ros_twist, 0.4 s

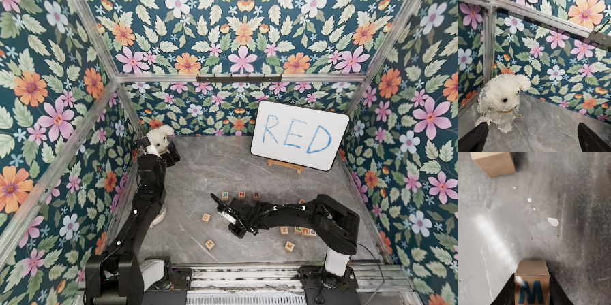R 193 39 26, 19 32 -93, 84 -54 -1, 29. L 406 330 300, 98 14 -13, 17 -94 28, 93. Camera -122 63 907, 64 0 -77, -1 -100 0

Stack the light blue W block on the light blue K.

right_twist: {linear: {x: 0.045, y: 0.010, z: 0.083}, angular: {x: -0.01, y: -0.01, z: 0.19}}
right_gripper: {position: 0.016}
left_twist: {linear: {x: 0.000, y: 0.000, z: 0.000}, angular: {x: 0.00, y: 0.00, z: 0.00}}
left_gripper: {position: 0.093}
